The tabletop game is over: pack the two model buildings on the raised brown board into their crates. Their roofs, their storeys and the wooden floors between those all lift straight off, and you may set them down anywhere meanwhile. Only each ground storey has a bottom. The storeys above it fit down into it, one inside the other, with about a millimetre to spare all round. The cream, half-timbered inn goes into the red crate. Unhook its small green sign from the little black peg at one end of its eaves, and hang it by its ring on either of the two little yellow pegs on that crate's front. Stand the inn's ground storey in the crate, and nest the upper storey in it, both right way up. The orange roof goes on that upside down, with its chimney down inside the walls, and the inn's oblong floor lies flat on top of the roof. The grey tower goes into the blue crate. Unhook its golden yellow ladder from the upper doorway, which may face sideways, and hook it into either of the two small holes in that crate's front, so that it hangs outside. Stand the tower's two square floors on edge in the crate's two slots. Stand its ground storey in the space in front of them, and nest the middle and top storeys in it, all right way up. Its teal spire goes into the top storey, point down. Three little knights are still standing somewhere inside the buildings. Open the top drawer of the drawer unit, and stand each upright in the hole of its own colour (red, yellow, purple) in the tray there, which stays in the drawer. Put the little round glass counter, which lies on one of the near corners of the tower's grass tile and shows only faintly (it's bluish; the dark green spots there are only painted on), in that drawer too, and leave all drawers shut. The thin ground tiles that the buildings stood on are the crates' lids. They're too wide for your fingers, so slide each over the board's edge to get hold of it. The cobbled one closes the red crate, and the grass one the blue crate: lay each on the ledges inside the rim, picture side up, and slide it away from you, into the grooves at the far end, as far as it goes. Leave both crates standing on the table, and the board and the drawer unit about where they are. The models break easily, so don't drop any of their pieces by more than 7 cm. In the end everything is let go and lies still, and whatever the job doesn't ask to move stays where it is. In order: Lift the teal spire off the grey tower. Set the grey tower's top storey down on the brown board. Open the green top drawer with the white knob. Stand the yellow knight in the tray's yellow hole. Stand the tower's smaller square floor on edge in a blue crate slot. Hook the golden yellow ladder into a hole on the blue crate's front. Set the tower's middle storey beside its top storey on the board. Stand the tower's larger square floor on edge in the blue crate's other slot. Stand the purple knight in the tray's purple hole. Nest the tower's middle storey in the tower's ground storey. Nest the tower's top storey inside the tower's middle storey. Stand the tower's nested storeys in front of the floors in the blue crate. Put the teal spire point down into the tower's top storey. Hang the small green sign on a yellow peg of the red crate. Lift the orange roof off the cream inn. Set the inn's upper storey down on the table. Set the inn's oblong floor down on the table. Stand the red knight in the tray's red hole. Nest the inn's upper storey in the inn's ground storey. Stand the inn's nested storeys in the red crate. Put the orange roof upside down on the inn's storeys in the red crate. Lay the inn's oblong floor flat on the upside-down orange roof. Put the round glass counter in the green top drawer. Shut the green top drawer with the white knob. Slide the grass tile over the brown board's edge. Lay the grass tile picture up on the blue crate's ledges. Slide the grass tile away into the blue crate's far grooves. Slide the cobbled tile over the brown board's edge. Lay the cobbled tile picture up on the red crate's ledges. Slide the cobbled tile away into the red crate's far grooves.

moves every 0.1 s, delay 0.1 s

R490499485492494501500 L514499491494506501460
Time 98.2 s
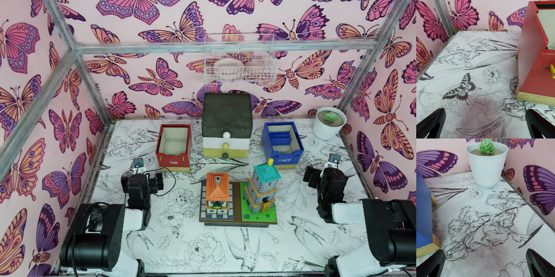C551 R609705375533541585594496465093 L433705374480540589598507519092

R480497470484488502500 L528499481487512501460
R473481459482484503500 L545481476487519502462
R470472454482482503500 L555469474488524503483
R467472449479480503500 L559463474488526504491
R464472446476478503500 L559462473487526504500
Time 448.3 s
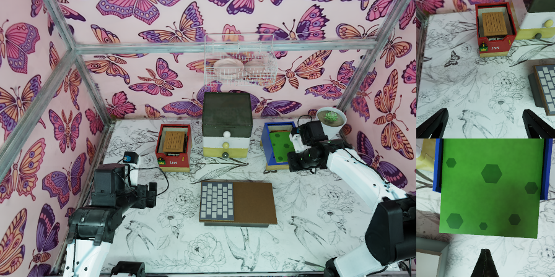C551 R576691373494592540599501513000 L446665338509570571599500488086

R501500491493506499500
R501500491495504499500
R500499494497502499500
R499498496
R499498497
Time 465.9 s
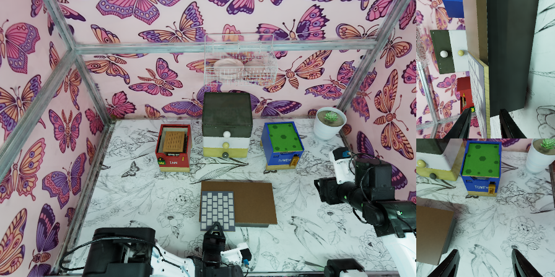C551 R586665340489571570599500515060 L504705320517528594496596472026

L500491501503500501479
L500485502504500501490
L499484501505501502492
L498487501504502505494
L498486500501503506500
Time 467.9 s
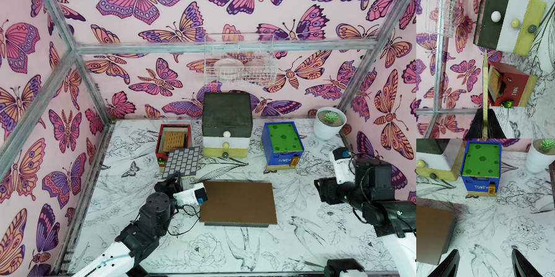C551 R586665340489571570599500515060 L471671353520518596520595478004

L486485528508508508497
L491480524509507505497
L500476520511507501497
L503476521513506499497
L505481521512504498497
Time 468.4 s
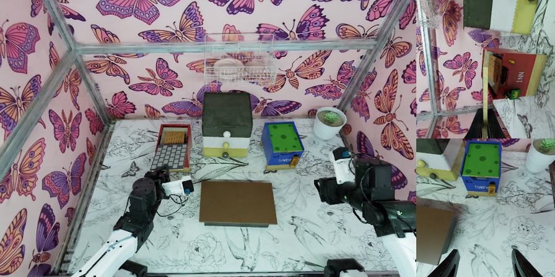C551 R586665340489571570599500515060 L461678363518525595508596474004

L507487519512504497497
L507491515509503498497
L506496511507503498497
L505491506507502498497
L504486504507502498497
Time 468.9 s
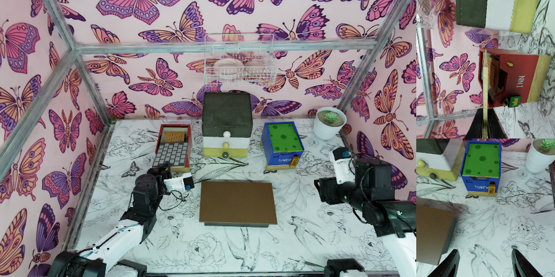C551 R586665340489571570599500515060 L461683369518524595507596474004

L504483502507502498497
L504483502507502498497
L504484502506502498497
L504485502506502498497
L504487501505502498497
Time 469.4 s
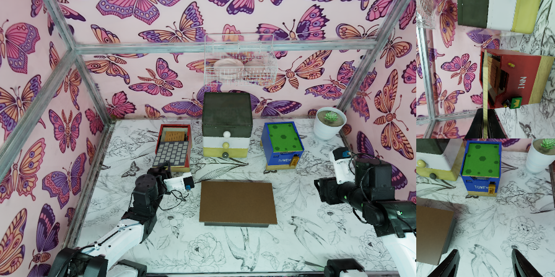C551 R586665340489571570599500515060 L461682369519522596507597476004

L503489501504502498497
L502493501503501499497
L501495500
L500497500
hold
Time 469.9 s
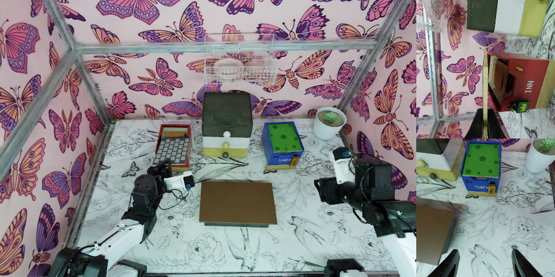C551 R586665340489571570599500515060 L462679369521518596509598480004

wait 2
L499501500500497500497
L498503501499495500497
L499505500499495500497
L501508500498496500497
L501508500498497500497
L500509500498497500497
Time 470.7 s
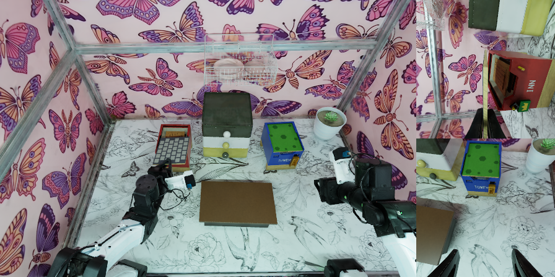C551 R586665340489571570599500515060 L462679369518517597508598481004

L499508500498497499497
L499507500498498499497
L499508500498498499497
L499508500497499499497
L499508500
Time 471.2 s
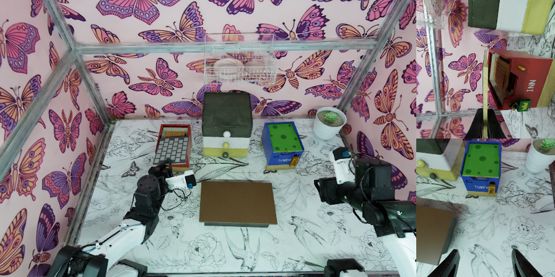C551 R586665340489571570599500515060 L462679369517517597509598481004

L500505500
L500504500
L500503499
L500502499
L500502499
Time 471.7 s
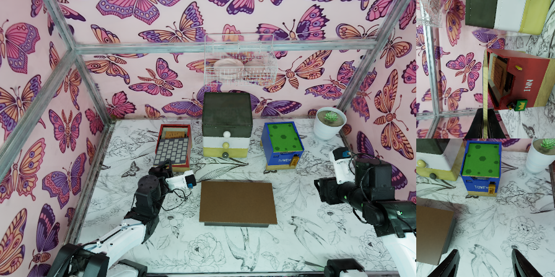C551 R586665340489571570599500515060 L462680370516518597510598480004

L500502499
hold
hold
hold
hold
hold
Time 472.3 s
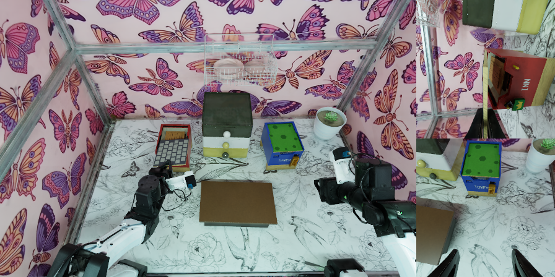C551 R586665340489571570599500515060 L462681369516520597509597479004

hold
hold
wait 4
L498501503503499500497
L496501505505498500497
L496506505504498500497
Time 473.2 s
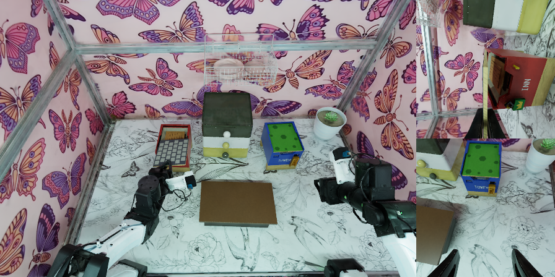C551 R586665340489571570599500515060 L462681369516519597509597479004

L497506504503498500497
L495501505504498500497
L492498506504497501497
L491498507504497502497
L490498507504497503497
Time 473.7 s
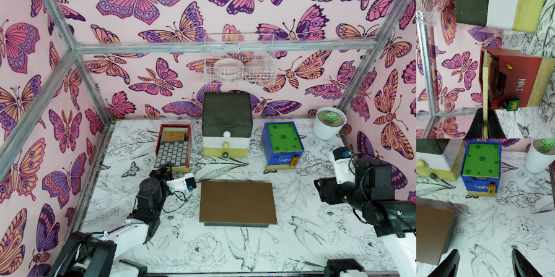C551 R586665340489571570599500515060 L462685370515519597510597480004

L493499506505498505497
L495499505506499507497
L497500505507500508497
L498500506509500507497
L498499508509500505497
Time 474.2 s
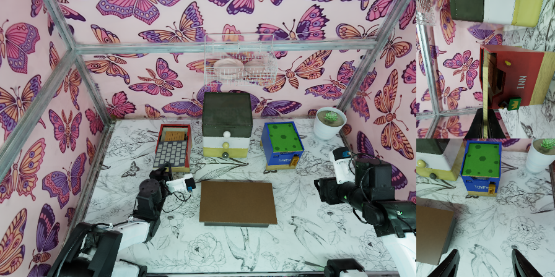C551 R586665340489571570599500515060 L461687371514516598504598483004

L499498509509499503497
L499498509509499502497
L499499510508500502497
L500501511507500502497
L500502513506500502497
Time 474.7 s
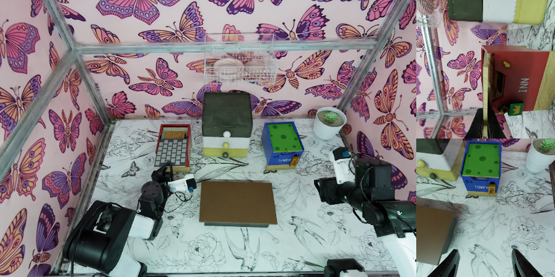C551 R586665340489571570599500515060 L461689374513510599503599490004

L500504514505500502497
L500507515503500502497
L500505512
L499504508
L499503505
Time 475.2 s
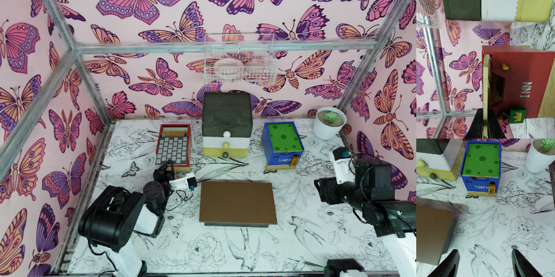C551 R586665340489571570599500515060 L461691377513506599501600494004

L499503505
L499503505
L499503505
L499503504
L499503502
L500502501
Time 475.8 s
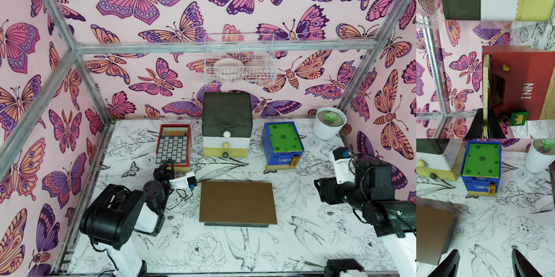C551 R586665340489571570599500515060 L461691378513505599501600495004

L500502500
L500502500
L500502500
L500502500
L500502500
hold
hold
hold
hold
L500502500
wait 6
L500502500499500500523
L500502500499500500523
L500500500500500500517
L500494500
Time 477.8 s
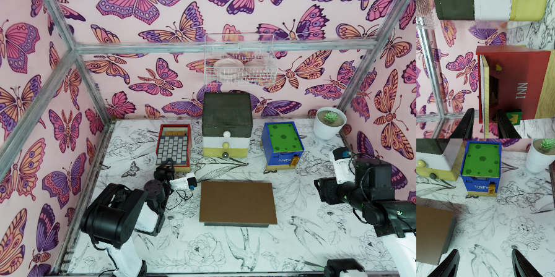C551 R586665340489571570599500515060 L461693378514508599500600492025

L500493500
L500493500
L499497489500500498500
L498501478498500497500
L498507473490499486500
L498511474483497476500
L500509482477494466500
